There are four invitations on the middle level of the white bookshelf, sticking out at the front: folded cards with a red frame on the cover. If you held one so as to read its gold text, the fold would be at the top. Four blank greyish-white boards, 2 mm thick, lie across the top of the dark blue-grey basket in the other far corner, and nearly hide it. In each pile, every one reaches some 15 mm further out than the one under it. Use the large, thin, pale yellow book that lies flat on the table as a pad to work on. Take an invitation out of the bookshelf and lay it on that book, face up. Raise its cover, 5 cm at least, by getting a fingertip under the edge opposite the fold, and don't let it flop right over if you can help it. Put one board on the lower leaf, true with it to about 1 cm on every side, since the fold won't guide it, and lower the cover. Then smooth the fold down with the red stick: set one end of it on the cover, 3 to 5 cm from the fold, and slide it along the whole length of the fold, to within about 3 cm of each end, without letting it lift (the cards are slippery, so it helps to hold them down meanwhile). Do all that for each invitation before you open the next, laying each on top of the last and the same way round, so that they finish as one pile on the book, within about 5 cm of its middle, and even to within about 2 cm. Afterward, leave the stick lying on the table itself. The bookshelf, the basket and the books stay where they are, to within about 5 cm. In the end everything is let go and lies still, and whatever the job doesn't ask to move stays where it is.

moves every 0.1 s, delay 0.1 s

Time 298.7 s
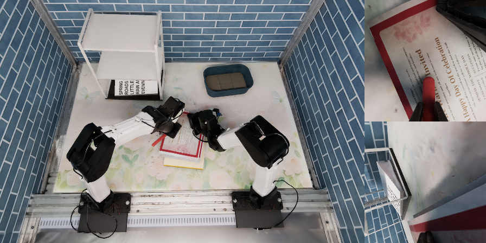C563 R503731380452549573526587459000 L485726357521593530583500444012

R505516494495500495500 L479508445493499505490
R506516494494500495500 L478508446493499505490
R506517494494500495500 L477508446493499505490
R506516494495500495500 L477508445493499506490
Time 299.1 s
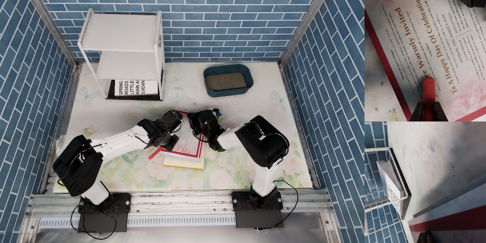C563 R503731380452549573526587458000 L483726342521593530582500443012

R506516494495500495500 L477508448493499506490
R506516494495500495500 L476508451493498506490
R506516494495500495500 L477501461493498506490
R506516494495501495500 L479493470494498506490
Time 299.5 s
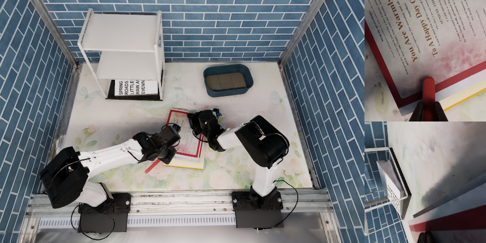C563 R503731380452549573526587459000 L481726331522593530582499443012

R506516494495501495500 L481482476494498506490
R506516494495501495500 L484471478496498505490
R505512496494501495500 L478467494501498500490
R504507497494501495500 L473465512506498495490
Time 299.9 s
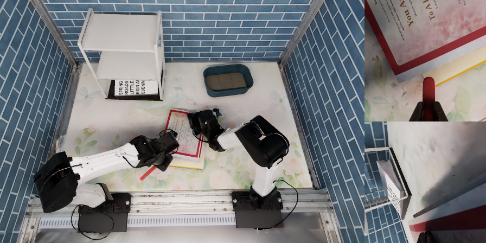C563 R503731380452549573525587459000 L476722322516596524582500443012

R504505497494501495500 L472472518508498494490
R503500499495501496500 L471491523510498494490
R502495500496500496500 L475507524512498494490
R502494500497500497500 L481509524512498494490
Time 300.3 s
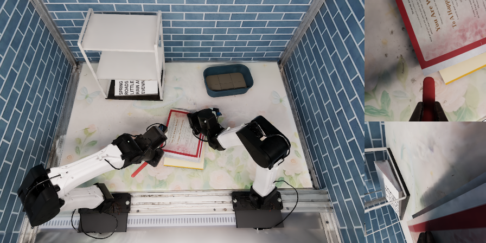C563 R503731380453551572527586456000 L468718327520593531585500447012

R502485501498500498500 L488505530516497490490
R501477502 L492502537520497488490
R500474503 L493501535519497488490
R498466505 L495498535519497489490
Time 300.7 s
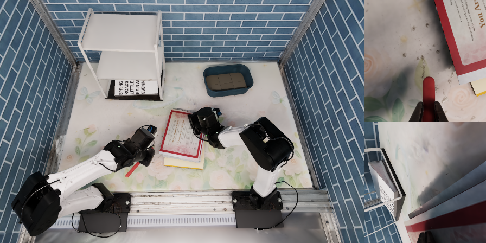C563 R504731378456558568531581451000 L458728333521589541589501454012

R496461508504500502500 L500493534519498489490
R494456510506500503500 L500492532519498489490
R492452513508500505500 L500490529517499490490
R490450516510500507500 L503487525515500492490
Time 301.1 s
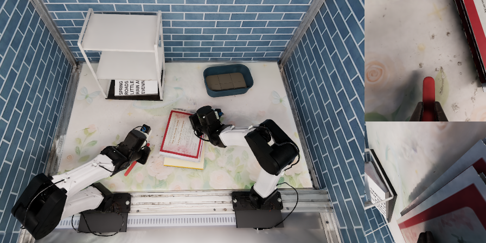C563 R506731376459564564535577446000 L455732338523583550590501457012

R489450518512500508500 L504485523513500493490
R487450520513500509500 L504487520512500494490
R486450521514500510500 L500491518511499495490
R486450521514500510500 L499492517510499495490
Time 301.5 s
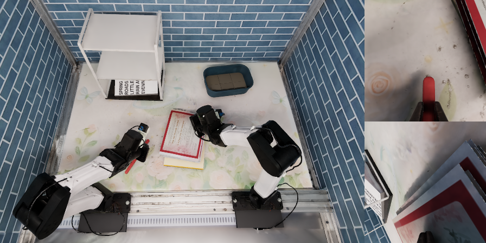C563 R507731374460567562537574444000 L454733342526578557591500458012

R486450521515500510500 L500491517510499495490
R486452521514500510500 L500489518510499495490
R488459519513500509500 L501488516509500496490
R492473514509500506500 L502487514508500496490
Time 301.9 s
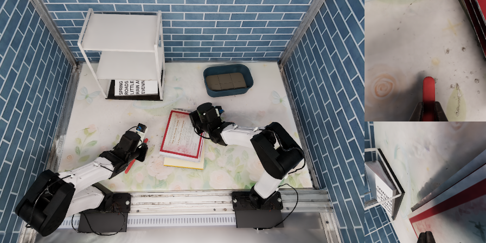C563 R504722378456560567532580449000 L453735344526575560592500460012

R496487508506500504500 L504486512507501497490
R498494504503500502500 L503487510506501497490
R499497502 L502489508505501498490
L502489508505500498490
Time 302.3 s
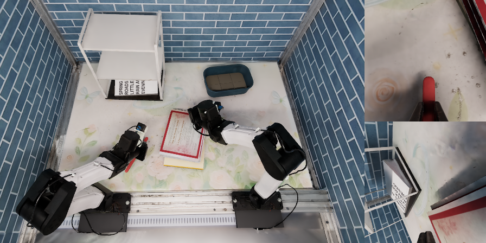C563 R503718380454555570530584454000 L453734345527574562592500460012

R500502499 L502490507505500498490
R500503499 L502491506504500498490
R501503499 L501493504503500499490
R501503499 L501496502
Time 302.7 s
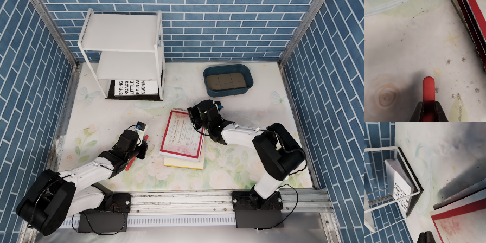C563 R503718380454554570529584454000 L453732347528572564592500460012

R501503499 L500498501
R501503499
R501503499
R501503499
R501503498
R501503499
R501503498
R501503499
R501503499
R501503499
R500503498
R500503498
R501503499
R502502500
R501502500
hold
R506500495500496499514 L501507500502500499490
R513498490499492499508 L501514500503500498490
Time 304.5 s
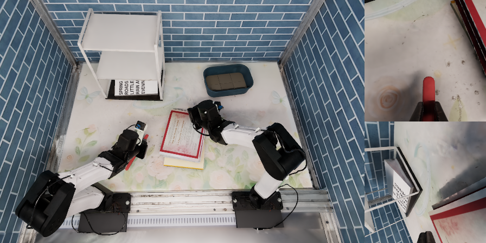C563 R503719379454555570530584454001 L454731347528571565592500460012

R523494483500486500510 L500522499505500498490
R527484481501481501500 L499527497505500498490
R528480477502476502513 L501518500506500497490
R526481473502472501510 L504507504508500496490
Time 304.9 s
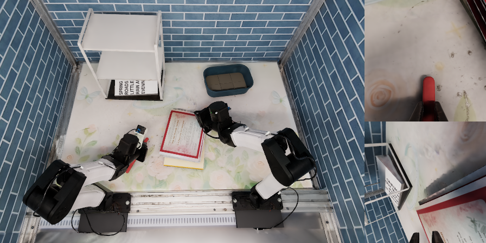C563 R512719375448557563536582455015 L453739346529570565592500460012

R514488476501477500505 L503502503506500497490
R514491473500475500510 L501501500504500498490
R517492470500473500510
R515493475500479501506 L499503497
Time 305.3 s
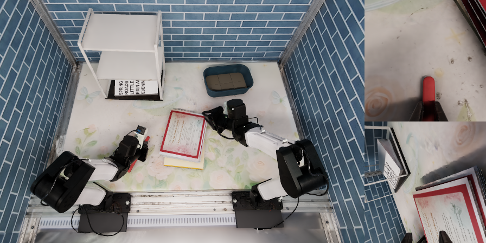C563 R522716369435558550545582464032 L454739348531565569592499460012

R518490473501477501510 L498505495500500501523
R518490469500474501510 L498506494499500501523
R515490475500478501505 L497506495499500501517
R517483477502478502509 L498504497
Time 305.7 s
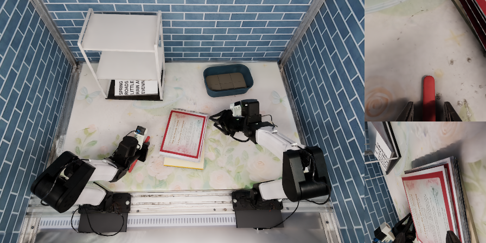C563 R532716363429560537551580470042 L454739348531565570592499460033

R517481473503475502509 L499503499
R519481473502475502510 L499495500
R519485474501477502506 L500488500501500500500
R507492476499482503500 L500479500502500500500
